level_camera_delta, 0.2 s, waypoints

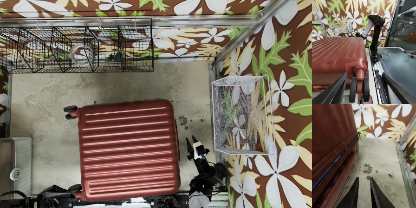R 163 830 -109, -33 36 87, 94 4 34, 23. L -346 678 -331, 99 11 4, 4 0 -100, 75. Camera 933, 0 100 7, 100 0 0

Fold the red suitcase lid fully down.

R490498540514497502499 L500500500500500500501
